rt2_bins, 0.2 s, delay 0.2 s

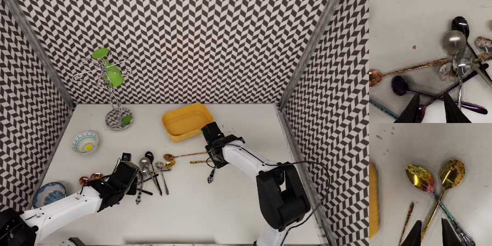R 382 -181 71, 41 -10 -91, -82 -48 -31, 28. L 280 188 62, 59 6 -80, -5 -99 -11, 33. Camera -88 -41 889, 62 0 -78, 0 -100 0

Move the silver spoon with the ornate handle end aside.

0 129 134 126 135 148 109 180 125 120 128 126 156 123 195
